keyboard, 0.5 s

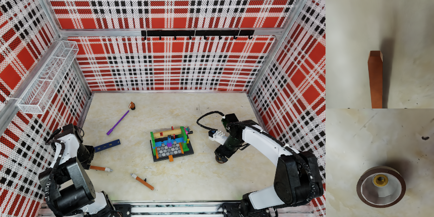R 307 805 367, -6 100 0, 75 5 66, 81. L -357 805 319, -1 100 1, 7 0 100, 41. Camera 886, 0 77 64, 100 0 0

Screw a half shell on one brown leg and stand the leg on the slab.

R> a2 f45 s2 k1 L> f43 s2 x1
